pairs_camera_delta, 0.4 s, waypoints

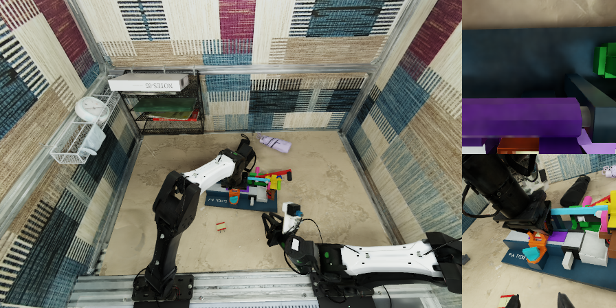R 127 212 723, -44 -50 75, 86 1 52, 29. L 17 137 913, 3 46 89, 99 9 -8, 49. Camera 863, -1 -63 -78

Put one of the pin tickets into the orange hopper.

R: position x=-1 y=+0 z=+0 rotation rx=+0.1 ry=+0.4 rz=+0.1 grip=-1 | L: position x=+1 y=-7 z=-6 rotation rx=+0.9 ry=-0.2 rz=-0.4 grip=+1
